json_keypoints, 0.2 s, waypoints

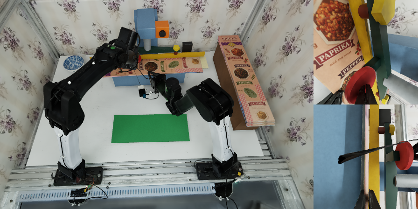R 457 -16 143, 83 55 -2, 2 1 100, 4. L 487 53 226, 68 -17 -71, 69 -16 70, 0. Camera -145 -25 840, 52 -2 -86, -4 -100 0
{"right": {"points": [357.0, -82.3, 145.3, 456.6, -15.8, 131.1, 457.0, -15.7, 154.7]}, "left": {"points": [405.2, 73.4, 311.4, 493.8, 51.7, 232.9, 480.0, 55.0, 218.9]}}

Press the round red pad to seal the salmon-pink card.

{"right": {"points": [364.2, -85.6, 141.7, 466.4, -23.4, 127.3, 467.3, -23.5, 147.3]}, "left": {"points": [405.4, 72.5, 301.3, 490.4, 50.7, 218.9, 476.0, 54.2, 205.5]}}
